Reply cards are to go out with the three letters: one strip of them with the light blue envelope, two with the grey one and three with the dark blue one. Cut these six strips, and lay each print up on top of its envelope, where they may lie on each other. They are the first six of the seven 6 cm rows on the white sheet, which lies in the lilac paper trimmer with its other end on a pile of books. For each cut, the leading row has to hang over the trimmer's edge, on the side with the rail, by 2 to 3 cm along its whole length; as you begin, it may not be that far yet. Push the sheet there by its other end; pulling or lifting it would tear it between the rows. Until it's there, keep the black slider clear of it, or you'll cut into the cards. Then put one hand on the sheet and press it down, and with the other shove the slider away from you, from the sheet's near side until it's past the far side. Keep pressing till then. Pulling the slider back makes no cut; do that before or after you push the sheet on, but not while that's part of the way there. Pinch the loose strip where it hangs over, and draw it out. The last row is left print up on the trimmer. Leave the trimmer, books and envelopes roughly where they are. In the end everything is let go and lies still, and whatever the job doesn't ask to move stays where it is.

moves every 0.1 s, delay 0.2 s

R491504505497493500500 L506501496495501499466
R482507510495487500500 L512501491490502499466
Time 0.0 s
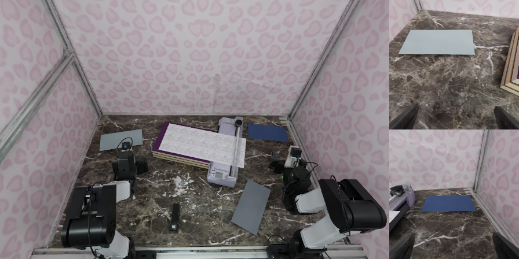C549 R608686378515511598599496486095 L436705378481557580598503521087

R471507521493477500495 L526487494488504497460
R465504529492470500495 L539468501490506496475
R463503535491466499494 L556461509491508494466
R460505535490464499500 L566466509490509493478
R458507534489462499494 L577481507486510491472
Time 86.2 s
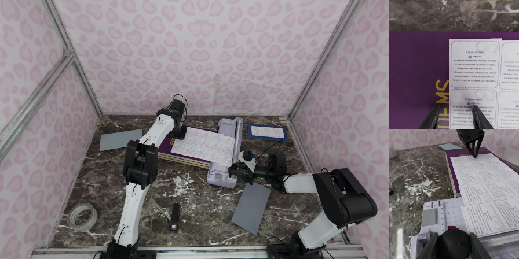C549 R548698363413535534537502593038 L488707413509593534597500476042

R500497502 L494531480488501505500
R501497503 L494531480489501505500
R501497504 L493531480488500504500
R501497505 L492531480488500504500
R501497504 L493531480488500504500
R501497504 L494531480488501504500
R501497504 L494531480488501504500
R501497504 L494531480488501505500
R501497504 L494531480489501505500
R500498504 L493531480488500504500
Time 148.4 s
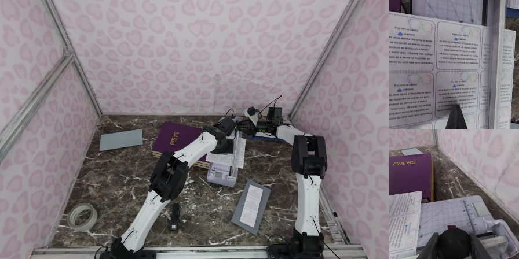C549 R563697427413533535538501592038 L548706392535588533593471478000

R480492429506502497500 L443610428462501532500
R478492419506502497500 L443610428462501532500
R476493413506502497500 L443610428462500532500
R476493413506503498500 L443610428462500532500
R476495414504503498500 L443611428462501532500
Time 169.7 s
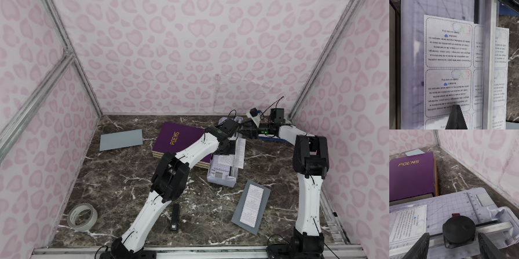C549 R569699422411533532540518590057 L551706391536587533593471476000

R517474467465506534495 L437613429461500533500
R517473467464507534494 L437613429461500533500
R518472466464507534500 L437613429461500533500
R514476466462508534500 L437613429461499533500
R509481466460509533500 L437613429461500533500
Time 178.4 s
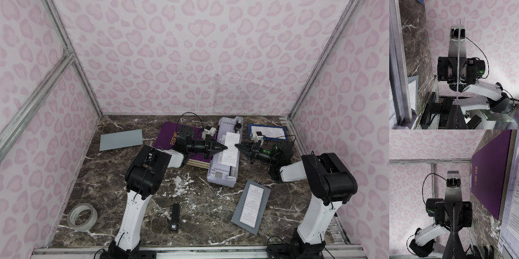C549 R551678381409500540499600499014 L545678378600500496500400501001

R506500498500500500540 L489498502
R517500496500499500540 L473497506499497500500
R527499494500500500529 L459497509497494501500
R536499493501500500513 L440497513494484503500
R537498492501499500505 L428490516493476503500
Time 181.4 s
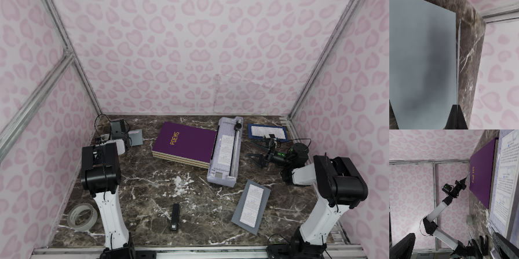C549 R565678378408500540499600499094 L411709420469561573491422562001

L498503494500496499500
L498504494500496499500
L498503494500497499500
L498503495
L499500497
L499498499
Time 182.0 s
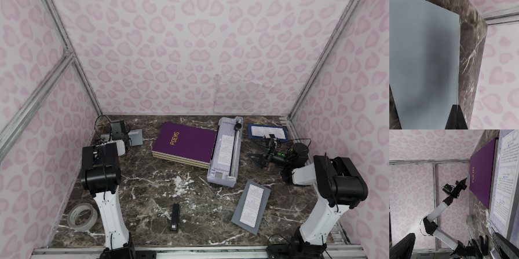C549 R565678378408500540499600499094 L411711418468562572489422562001

L499497500
L499497500
L500497501
L500497500
L500497500
L500497500
L500497500
L500497500
L500497500
L500497501
L500497501
L500497501
L500497501
L500497501
L500497501
L500497501
L499499500
L498501500
L497504500
L497506500
L499506498500501501520
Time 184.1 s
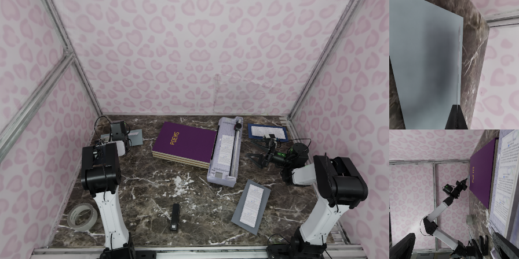C549 R565678378408500540499600499094 L410711418467561572488422561001

L501506496499501500520
L504500485499502500518
L506490476
L508474466500501500540
L509461464502501500540
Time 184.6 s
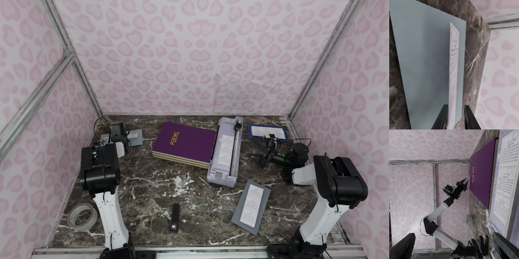C549 R565678378408500540499600499094 L410711412467563570488423562032

L509457464501501500540
L509463464499501500533
L508479470496501499523
L507493475494502499508
L505508484493502498500
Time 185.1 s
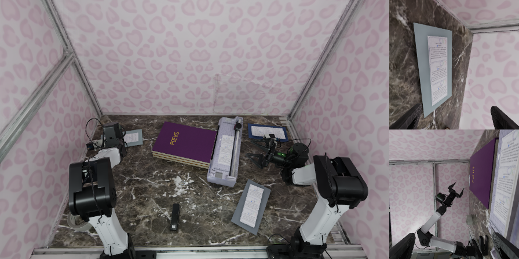C549 R565678378408500540499600499094 L412690401465556575489418556094

L504516489492501498500
L504517493493501498500
L504515495495502499500
L503513496496502499500
L503512497496502499500
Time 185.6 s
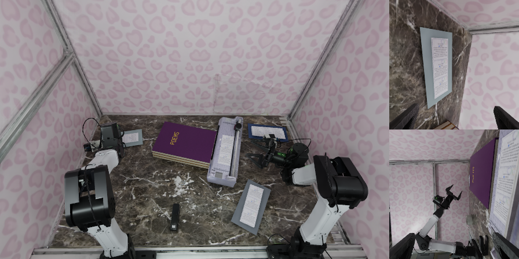C549 R565678378408500540499600499094 L413689397466559573489420559094

L503510498497501499500
L502508498
L501507499
L501507499
L501506500
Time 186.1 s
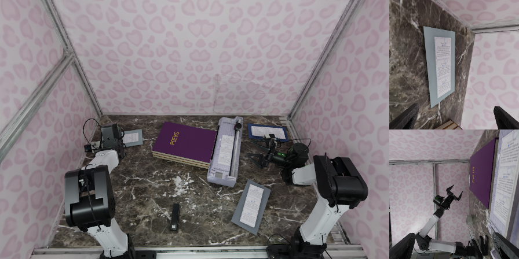C549 R565678378408500540499600499094 L413690397467560573489421560094

L501505500
L500504500
L500502500
hold
hold
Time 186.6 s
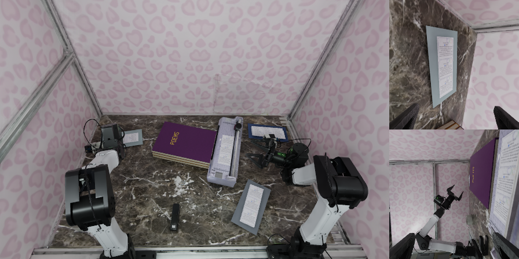C549 R565678378408500540499600499094 L414692397467561572488422561094

hold
hold
hold
hold
hold
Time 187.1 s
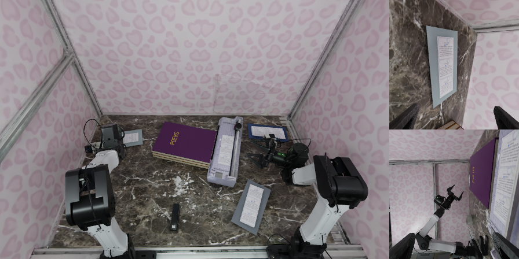C549 R565678378408500540499600499094 L414692397467561572488422561094

hold
hold
hold
hold
hold
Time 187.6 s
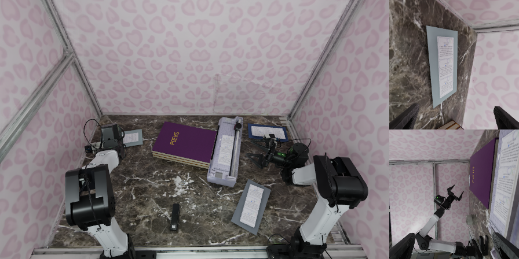C549 R565678378408500540499600499094 L414692397467561572488422561094

hold
hold
hold
hold
hold
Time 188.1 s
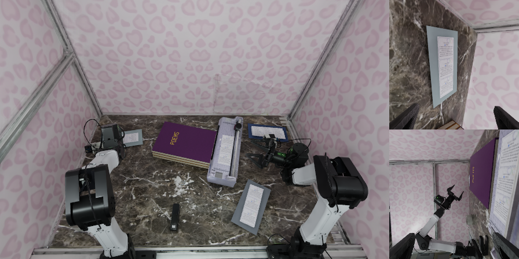C549 R565678378408500540499600499094 L414692397467561572488422561094

done
